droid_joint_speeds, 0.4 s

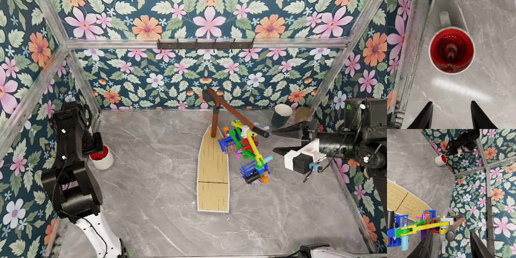R joints 7 70 104 -75 -50 -100, 225 -148 435, 39 81 -44, 53 19 83, 46. L joints 22 111 104 -73 1 0, 378 453 157, 15 6 -99, 36 -93 0, 49. Camera -107 72 900, 63 -1 -78, -1 -100 0

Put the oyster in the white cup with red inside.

[0.00, 0.00, 0.00, 0.00, 0.00, 0.00, 0.51, 0.00, 0.00, 0.00, 0.00, 0.00, 0.00, 0.48]
